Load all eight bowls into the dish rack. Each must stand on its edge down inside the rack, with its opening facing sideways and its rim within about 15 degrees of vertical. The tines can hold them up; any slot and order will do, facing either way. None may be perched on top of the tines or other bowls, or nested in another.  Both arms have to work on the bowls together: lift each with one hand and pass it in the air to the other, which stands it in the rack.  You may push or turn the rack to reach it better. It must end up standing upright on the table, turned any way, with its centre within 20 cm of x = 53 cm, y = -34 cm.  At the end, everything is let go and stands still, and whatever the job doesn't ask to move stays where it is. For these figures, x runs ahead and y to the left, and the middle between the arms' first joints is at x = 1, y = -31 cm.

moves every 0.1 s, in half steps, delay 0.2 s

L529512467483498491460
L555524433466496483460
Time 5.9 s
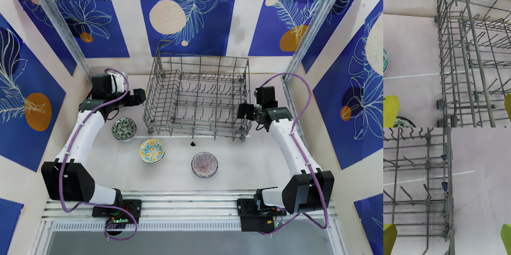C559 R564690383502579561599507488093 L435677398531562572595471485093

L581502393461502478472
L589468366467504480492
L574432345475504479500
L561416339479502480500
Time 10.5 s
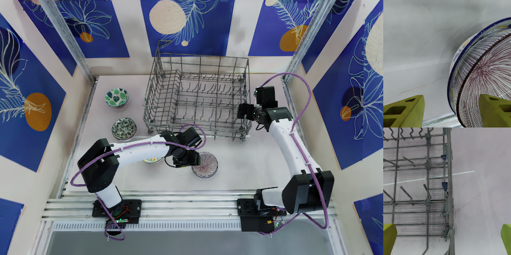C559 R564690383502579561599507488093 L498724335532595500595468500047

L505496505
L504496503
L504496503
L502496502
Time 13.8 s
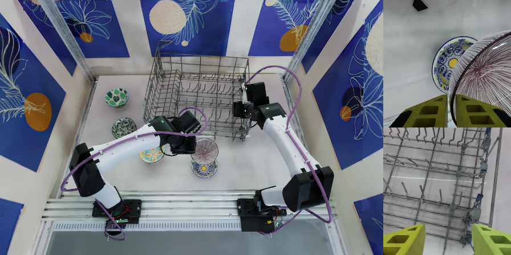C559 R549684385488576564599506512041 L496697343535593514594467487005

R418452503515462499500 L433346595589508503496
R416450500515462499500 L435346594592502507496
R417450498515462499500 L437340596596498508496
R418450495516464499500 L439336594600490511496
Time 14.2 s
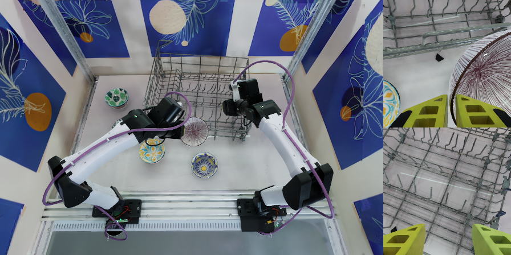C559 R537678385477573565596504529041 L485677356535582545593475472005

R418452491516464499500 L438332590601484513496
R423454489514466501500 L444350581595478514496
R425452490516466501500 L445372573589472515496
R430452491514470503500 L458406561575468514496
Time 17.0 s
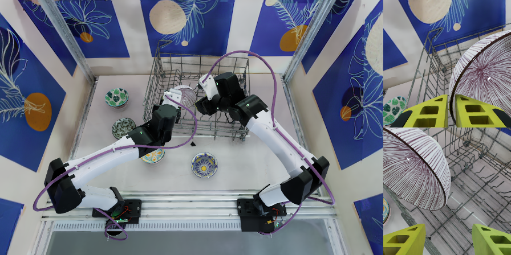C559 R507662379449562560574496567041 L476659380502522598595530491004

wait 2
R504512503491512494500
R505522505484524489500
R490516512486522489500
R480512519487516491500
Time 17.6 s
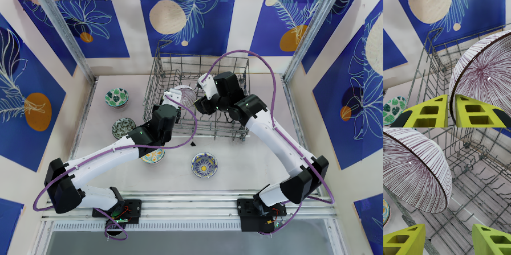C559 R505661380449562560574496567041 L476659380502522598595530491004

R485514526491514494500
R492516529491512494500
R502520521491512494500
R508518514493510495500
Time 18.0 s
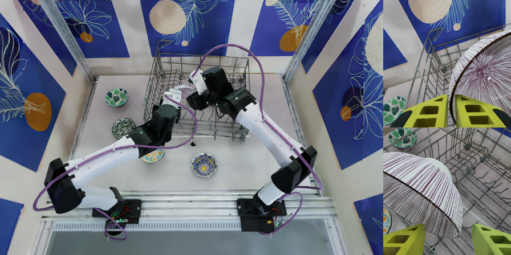C559 R499661384452563560576497565041 L476659380502522598595530492004

R513518505493510495500
R516514501493510495500
R516514499493510495500
R518516499493510495500
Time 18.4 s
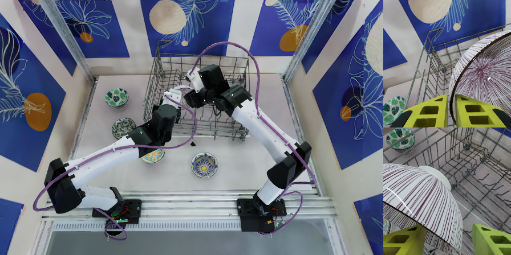C559 R498661386452564560577497564041 L476659380502522598595530491004

R519518497493508495500
R519518497493508495500
R517516497493508495500
R513514498495506495500
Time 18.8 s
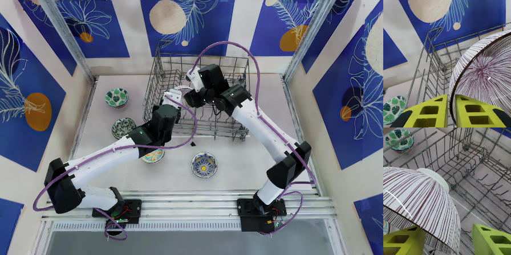C559 R498661386453564561577497563041 L476659380502522597595530491004

R508510500496504497500
R504504501
hold
hold
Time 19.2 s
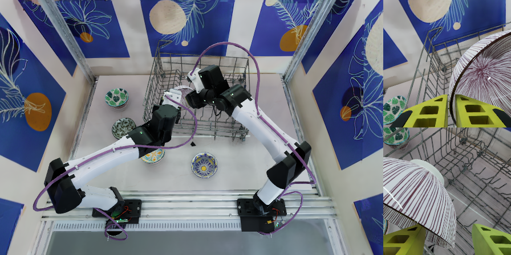C559 R500663386456566560579497561041 L476659380502522597595530491004

hold
R502502502500500500460
R502502502500500500460
R500502502500500500483
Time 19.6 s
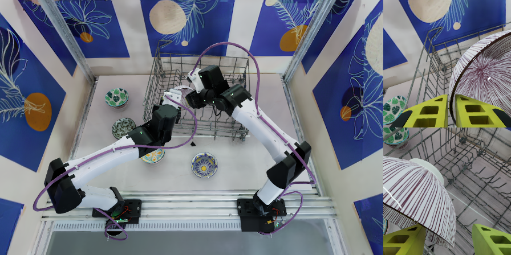C559 R500663386456567560579497561029 L476659380502522597595530491004

R494492497501498504494
R494490497501498504494
R496490499501498504494
R496490499
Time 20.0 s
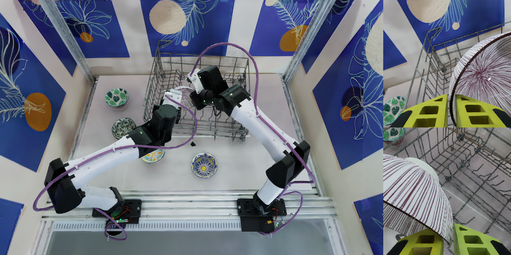C559 R500664386458568561580495560007 L476659380502522597595531491004

R494490497
R494492497
R494492497
R496492499
R496492499
R496492499
R494492497
R494492497
R494492499
R496492499
R496492499
R496492499
R496492499 L498500500500500500540
R496492499 L500500500500500500540
R500492502 L498504500499500504528
R509492508507506497495 L498506500499500508500
R512492510507506495495 L498508500499502508500
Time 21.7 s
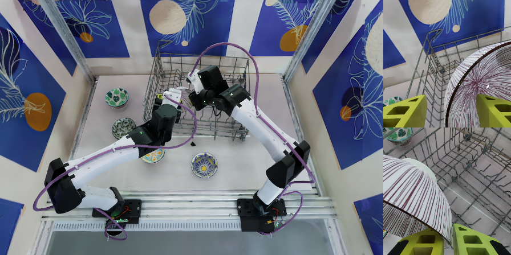C559 R499664385454568557578500563006 L476658380503521598596527492044

R512494510507506495495 L498508498498502510500
R513494509507506495495 L498508498499502508500
R509494508505504497495 L500508498499502508500
R506502534510504492495 L494510466494500511500
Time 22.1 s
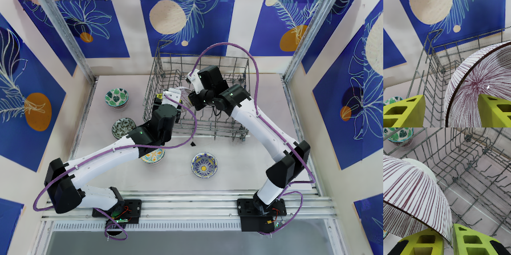C559 R499664385454568558578499563006 L476658380502521598596527492045

R501508557513502486495 L486514434489500514500
R506514587521504474495 L467526429482504521500
R513524612526508462495 L453540434473508525500
R523536614527510452495 L426564463464504530500
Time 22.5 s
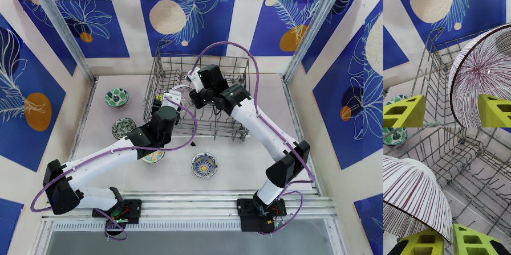C559 R500662388457566562579494561006 L475658376502522597594531491045

R531540604527512446495 L412584483453502534500
R536534588527512444495 L401606493441502534500
R539524583527512444495 L404618492433506530500
R543518575525514442495 L408620489425506520500
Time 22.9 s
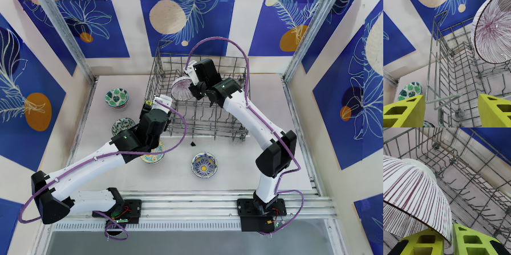C559 R503665403473563573579471554006 L463662372497534594591540488045

R545516574523516441495 L411616487419504511500
R547518566522518439495 L418612491417500498500
R548520560518518438495 L428614494415498488500
R549522554516520438495 L436618494415496478500
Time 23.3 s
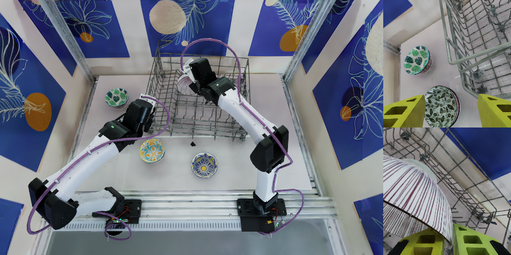C559 R508666413495556583570443543006 L441678375486565575588543480045

R548520550514522437495 L443614491418494468500
R549520544514524437495 L449604490425490457500
R546520537512526439495 L455598491428486450500
R541526532509526443495 L457590490434482443500
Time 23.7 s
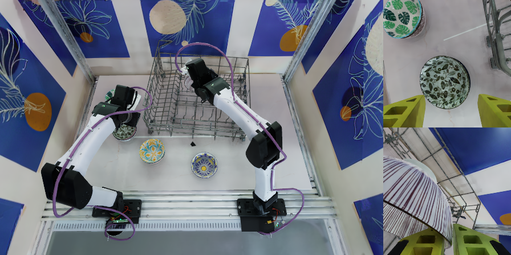C559 R514667418513549586557425533006 L427692379485586548593528478045

R538536527508526445495 L459586488439480437500
R526562521503522454495 L459576480445476435500
R517586516497516463495 L458568476452472434500
R508602510490510470495 L465550471461474440500
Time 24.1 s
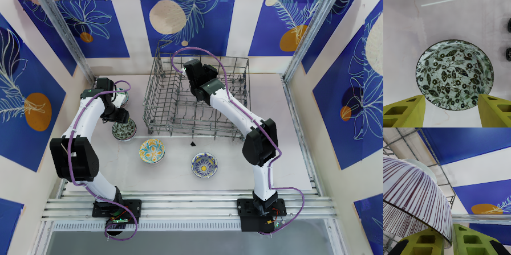C559 R520665423532536588542412521006 L412706382501598522599501490045

R503610505486508475495 L473536468468476445500
R502598502486506479495 L492520468476482455500
R502586500487504481495 L505510472480488464500
R502576498487504483495 L517506473483494470500
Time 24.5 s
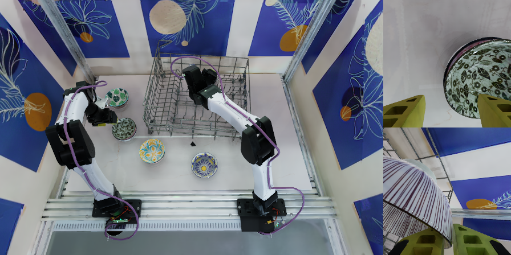C559 R521673424538533586535408519006 L399715382519597511597480509045

R503570496487504483495 L521504475485496473500
R503562496489504484495 L525506476484498477500
R503562496489504484495 L527506477484498479500
R503560496487504483495 L528506479484500479500
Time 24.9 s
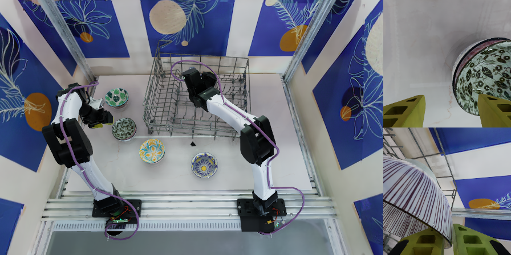C559 R521676424539533586534408520006 L396715381525596511595474514045

R503556496487504483495 L530506479483500481500
R502554498488504486495 L530508479485500481500
R503554496488504486495 L529508477485500481500
R503550496488504486495 L526506479487500483500
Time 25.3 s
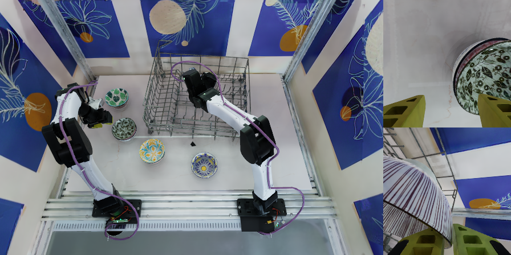C559 R521677424539533586534408520006 L396715381526596510595472514045

R501538496490502488495 L520504481488500488500
R501520496493500493495 L513500486491500492500
R499506494 L508496491
R501500494 L503498494
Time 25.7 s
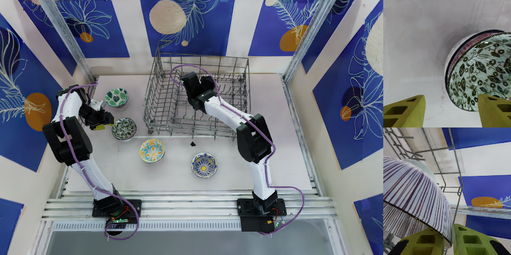C559 R522684424542534584530407523006 L399716379533594506593467516045

R501500496
R503498496
R502496498
R500496498
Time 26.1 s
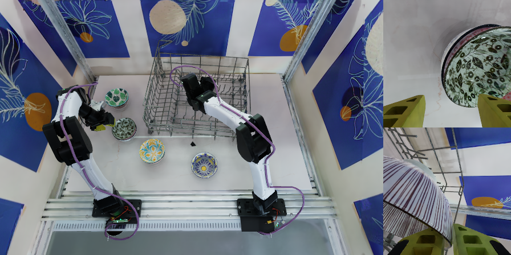C559 R521684424542534584528407524006 L399716379534594504592466517045

R500496498
R500494500
R500494500
R500494500
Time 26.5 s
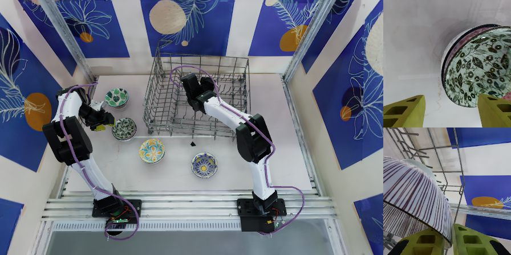C559 R522685423543535583528407525006 L400716378534594504592466517045

R500494500
R502504500507504507495 L504494491501528496500
R504514499510508512495 L508488481500556490500
R504524501510508512495 L498476498509572487500
R501526504512506514495 L491470513513576486500
R499532506510504512495 L482480541523564494500
R497540507508504512495 L476494561531552500500
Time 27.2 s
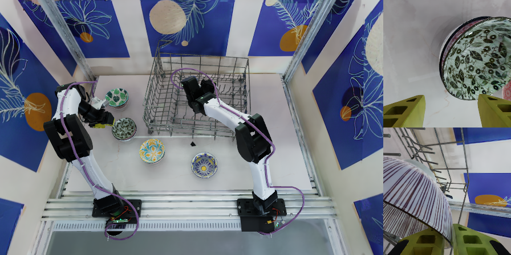C559 R523689422544536583528407525006 L399714380536593499593464493045

R498540512506502511495 L496522540519534497500
R497542518504502511495 L515542517507522495500
R498546522502502509495 L526552503501512494500
R499550524500502508496 L528558501501506494500
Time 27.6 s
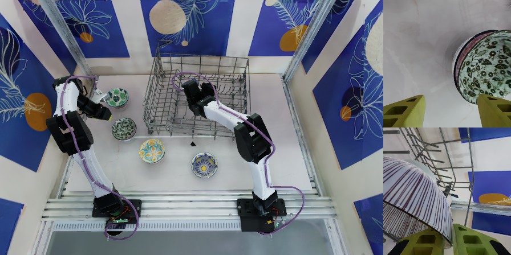C559 R523693422544536583530408524006 L396713388536593501588466467045

R502546523500502508496 L529550499501504496500
R501538518500502508496 L529540499501504496500
R501534516500502508496 L522524500
R503532517499502508496 L520516502501500496500
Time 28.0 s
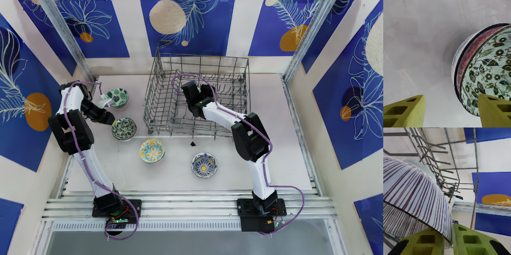C559 R522696423544536582530408524006 L399722385538592497586463465045

R503530517499502508496 L516508503
R503528517499500508495 L513504505
R503524517499500508496 L514504503
R501522515500500508496 L514504503
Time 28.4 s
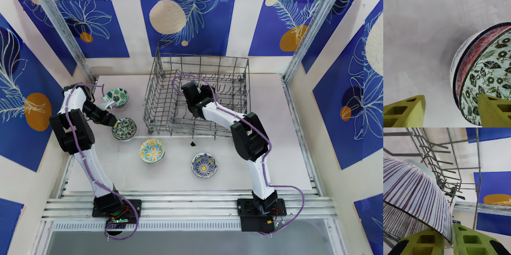C559 R522698423544536582531408524006 L399723385538592496586463464045

R501522515500500508496 L512504502
R501522515501500506496 L514504501
R502520513501500506496 L512504500
R500512510 L508500501
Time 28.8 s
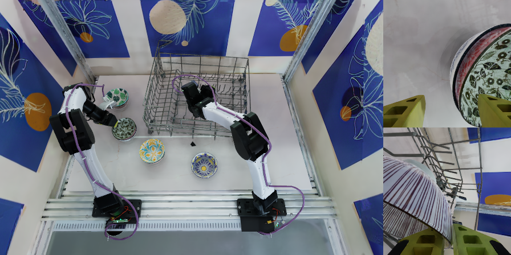C559 R522699424543537582531408525006 L400724385539592496585462464045

R499502506 L502496502
R499496504 L498496502
R498496502 L498496500
L498496500
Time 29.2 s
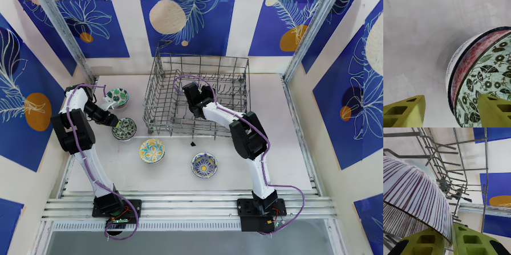C559 R523701425543538582533409525006 L401724386540592496585462464045

L498496500
L498496500
L498496500
L498496500
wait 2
R505510497492502499496 L500496500502502500460
R507522495484502499496 L500496500502500500460
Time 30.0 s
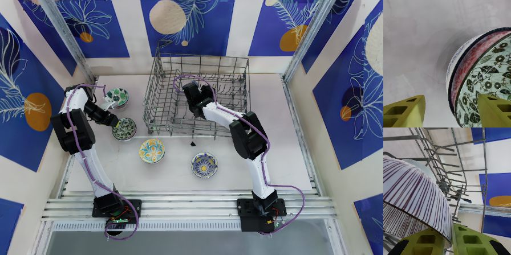C559 R522701425542538582534409524006 L401724386540592496585462464045

R507528497478502498496 L500496500502500500476
R508526501478502500496 L498500498500500502494
R507522507480500500496
R506518511484500501496
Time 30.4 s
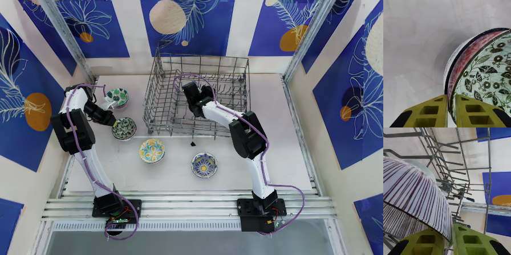C559 R523702426543541580535410527006 L402724386541591497585461464004

R504518509484500499496
R505520505486500499496
R504518499486500497496
R503512496488500498496
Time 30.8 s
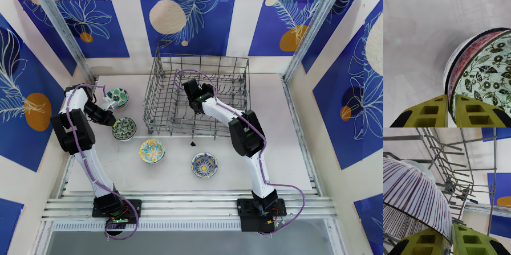C559 R523703428543545578537412530006 L402724386541591497585461464004

R501508496488498498496
R501506496488498498496
R501506496488498498496
R500504498490498498496
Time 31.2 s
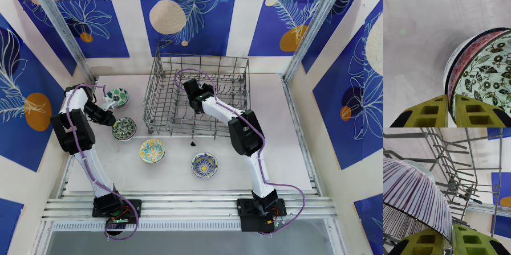C559 R523704428543546577537413531006 L402724385540591497585461464004

R501504496491498496496
R501504496493498497496
R501504496493500497496
R501504496493500497496
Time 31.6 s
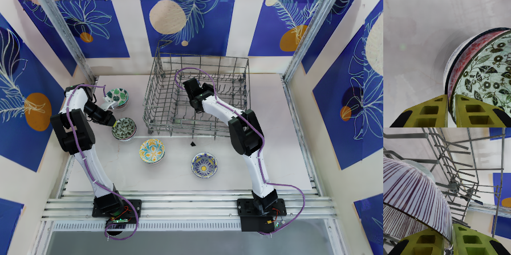C559 R524705429543548577538413533006 L402724385540591497585461464004

R501504494494500497496
R501504494
R503502494
R503502494
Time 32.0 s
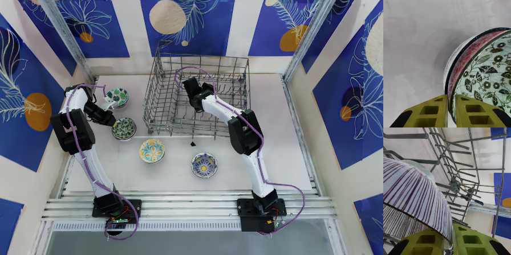C559 R524705429544548576538414534006 L402724385540592497585461464004

R503504494
R503504494
R503502494
R503502494
R503502496
R502498498498500500526 L505472487494500499496
R504494501500500500526 L509444473487500495496
R499490504504500503518 L509420475489500496496
R494484509507500505500 L514400480491500492497
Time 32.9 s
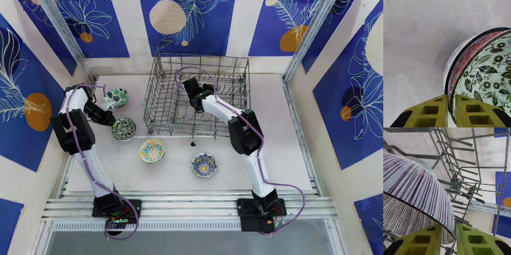C559 R524706428545550574536414536021 L401724385539592496586462464004

R494478497509500506500 L512400492497500493497
R496472487511502506500 L508404501503500496496
R499470475509500506500 L511388529519504508496
R501470464506500503500 L515374550534508517496
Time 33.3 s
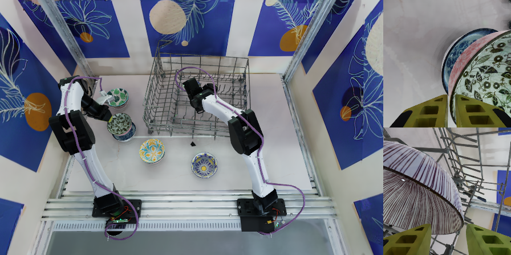C559 R525706427545551573535414537030 L398710388534594499587468463004

R502460466506500503500 L532354559545510523497
R505452474506502501500 L548340556550512524497
R506448479507504503500 L560330538550512524496
R506444479508504501500 L564322526554510527496
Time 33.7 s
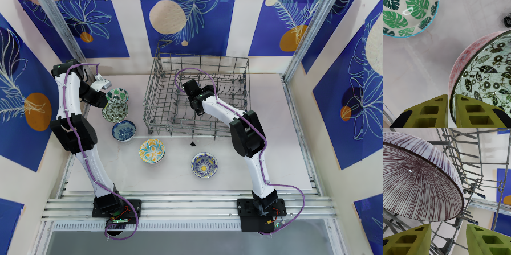C559 R524704423544552574535415539030 L398694397522596516588488455004

R496434481510502510500 L568324507552506524497
R487426481511500516500 L573328493552502524496
R474408479514496531500 L580330485555500521497
R460394476518492544500 L585330480559496519497
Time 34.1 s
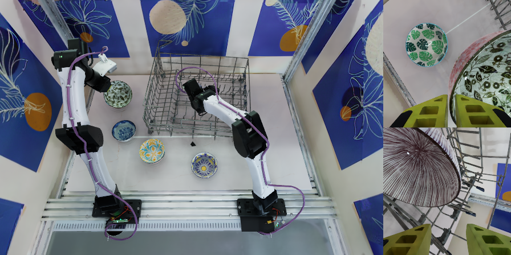C559 R527701420546554571533416542030 L410666402507590543584518449004

R455394471518490554500 L588320488571492513497
R451400468517488558500 L589304503582490505496
R449418466513486559500 L586318520584488496497
R450436464509486559500 L584336530581488489497
